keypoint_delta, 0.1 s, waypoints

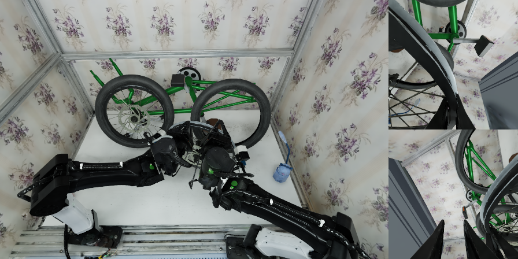R 74 451 418, 20 -8 98, -36 92 15, 35. L -26 516 489, 32 -4 95, -32 -94 7, 13. Camera 840, 0 74 67, 100 0 0

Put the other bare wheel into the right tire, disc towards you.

R494521502505507500509499498 L498491505486508504482481506
